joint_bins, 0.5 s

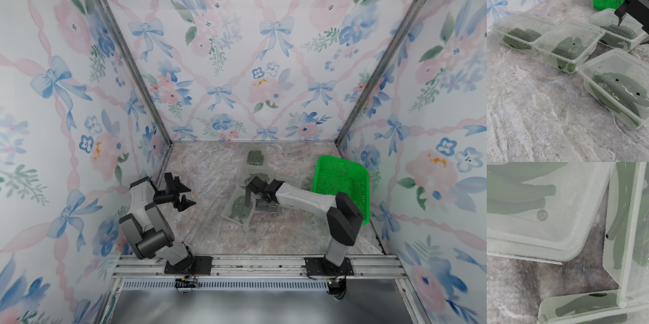R joints 51 104 76 -48 22 -37, 284 -89 73, 43 -6 -90, 90 -6 43, 74. L joints 34 88 60 -74 65 104, 263 316 125, 42 -81 -41, -88 -47 0, 73. Camera -126 59 886, 62 1 -78, 1 -100 -1

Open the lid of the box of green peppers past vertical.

123 128 141 117 126 122 255 128 128 128 128 128 128 252
